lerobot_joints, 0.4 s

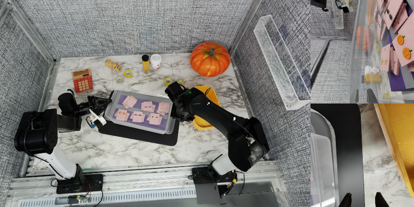R joints 31 89 64 -58 9 47, 264 -177 92, 18 -7 -98, -29 -96 1, 28. L joints 4 107 34 58 77 102, 345 167 128, 29 -96 -6, -5 4 -100, 13. Camera -87 -25 889, 47 -3 -88, -6 -100 0
{"right_j1.pos": 31.2, "right_j2.pos": 89.0, "right_j3.pos": 64.1, "right_j4.pos": -57.8, "right_j5.pos": 8.6, "right_j6.pos": 47.1, "right_grip.pos": 30, "left_j1.pos": 4.0, "left_j2.pos": 107.0, "left_j3.pos": 34.2, "left_j4.pos": 58.1, "left_j5.pos": 76.9, "left_j6.pos": 101.8, "left_grip.pos": 13}

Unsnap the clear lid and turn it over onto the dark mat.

{"right_j1.pos": 28.9, "right_j2.pos": 85.0, "right_j3.pos": 69.7, "right_j4.pos": -66.6, "right_j5.pos": 8.1, "right_j6.pos": 44.7, "right_grip.pos": 29, "left_j1.pos": 5.8, "left_j2.pos": 99.3, "left_j3.pos": 38.1, "left_j4.pos": 44.2, "left_j5.pos": 79.4, "left_j6.pos": 105.0, "left_grip.pos": 0}
